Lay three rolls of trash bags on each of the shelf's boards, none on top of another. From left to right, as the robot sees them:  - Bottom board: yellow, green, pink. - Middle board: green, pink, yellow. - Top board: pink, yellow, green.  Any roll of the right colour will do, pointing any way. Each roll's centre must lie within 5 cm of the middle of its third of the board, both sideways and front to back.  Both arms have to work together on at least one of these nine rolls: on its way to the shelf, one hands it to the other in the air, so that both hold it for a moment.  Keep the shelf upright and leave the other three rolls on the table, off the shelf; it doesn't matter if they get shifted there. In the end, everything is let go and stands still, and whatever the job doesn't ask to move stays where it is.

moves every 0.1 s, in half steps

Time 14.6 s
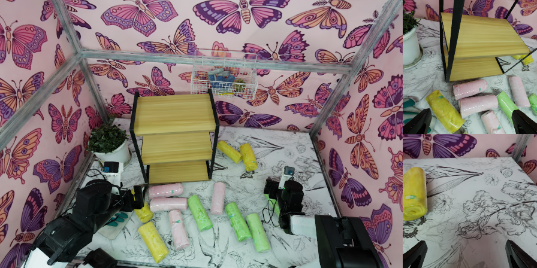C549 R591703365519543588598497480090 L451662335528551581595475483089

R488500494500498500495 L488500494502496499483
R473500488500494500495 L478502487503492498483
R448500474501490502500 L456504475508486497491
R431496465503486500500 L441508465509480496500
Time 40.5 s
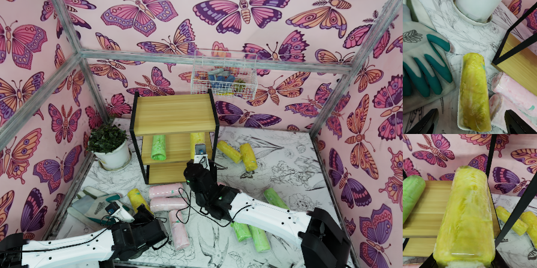C549 R504663364491531595599498510043 L445703329474557578574459554073

R493536560500494500490 L501542522
R488546567500492500490 L511544527
R481542564500492500490 L516540531502504496500
R478524554502490503490 L521534532504504495500
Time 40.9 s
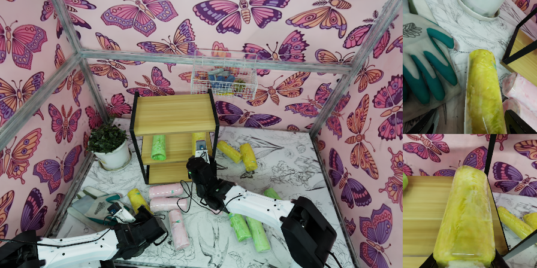C549 R505672374492533594599497510043 L443711331472557577574462555073

R478512547504490505490 L523528533504504492500
R481502532504492505490 L524522532506504491500
R484498522502492503490 L519524526502504493500
R486498511501494502526 L513522518
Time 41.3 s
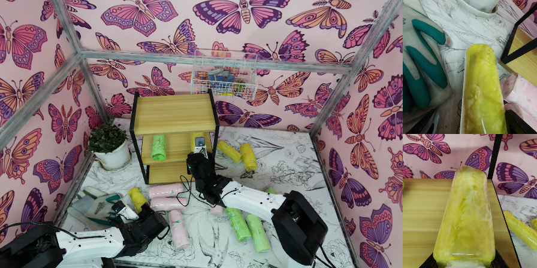C549 R503673379490532594599498511046 L446714336474556579573458554073

R489498506501494502526 L510520513
R492500503500494500519 L511520512499502498484
R494508502 L514522512498502501484
R497510482 L512518509497502502488
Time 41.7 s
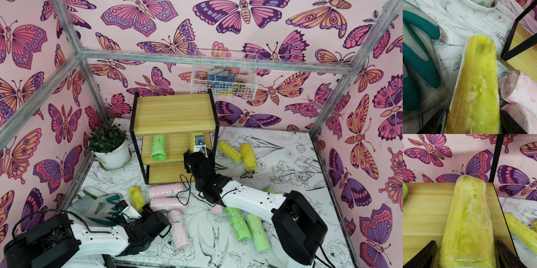C549 R502672380489531595599500511067 L447717337475556579574459553056

R499508463 L512506509
R503502438 L510500507499500496469
R508492414 L510500507499500496470
R516478405501498502517 L510500507499500496479
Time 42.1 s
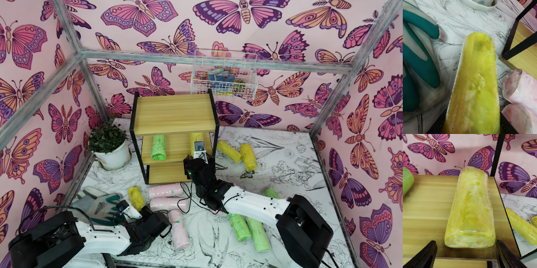C549 R502672372487531594599499514071 L447718337474556579575460553045

R528482408501500502517 L509500506499500496480
R549498415499502498509 L508488504499500496480
R557512419 L507476502
R565520426495498496500 L506452498
